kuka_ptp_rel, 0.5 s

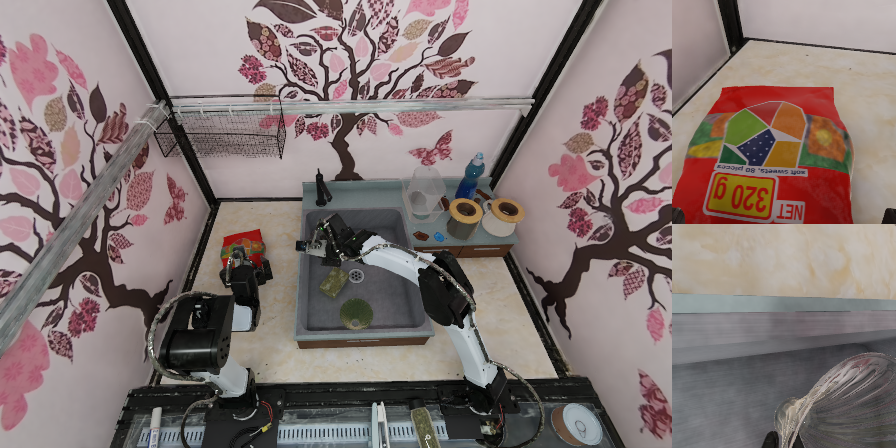R joints 44 129 105 -26 -2 -48, 419 110 92, 44 47 -77, 89 -8 46, 7. L joints 0 92 20 52 -15 -4, 384 354 86, 90 29 -32, 29 -96 -4, 95. Camera -126 62 885, 64 -1 -77, -2 -100 -1

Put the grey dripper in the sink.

R: PTP_REL {A1 -0.05, A2 0.05, A3 0.03, A4 -0.12, A5 -0.03, A6 -0.03}
R: GRIP(0.0)
